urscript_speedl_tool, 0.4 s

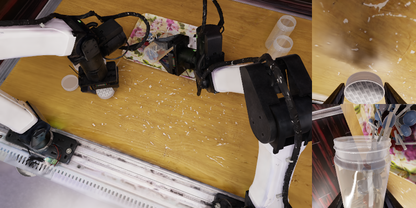R 10 642 482, -77 35 54, 12 90 -42, 55. L -154 684 370, 6 100 -1, 99 -5 13, 56. Camera 735, 0 91 42, 100 0 0

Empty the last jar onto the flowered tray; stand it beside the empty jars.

speedl(in_tool([-0.004, -0.012, -0.005, 0.00, 0.00, 0.41]), a=5) # right
rq_move(215) # right
speedl(in_tool([0.000, -0.006, 0.035, 0.04, 0.00, 0.03]), a=5) # left
rq_move(214) # left
